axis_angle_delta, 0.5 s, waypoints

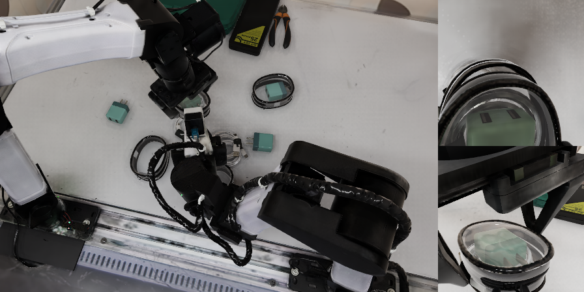R 226 39 106, 93 34 -13, 34 -94 1, 10. L 279 68 105, 16 -7 -98, 81 -56 17, 77. Camera -85 -81 698, 42 10 -90, 22 -98 0

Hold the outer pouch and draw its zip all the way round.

right position: 0.0 -0.2 0.0; rotation: -0.03 -0.01 1.00 8.7; gripper: 0.4
left position: -0.1 0.1 -0.1; rotation: -0.32 -0.14 -0.94 20.5; gripper: 6.7
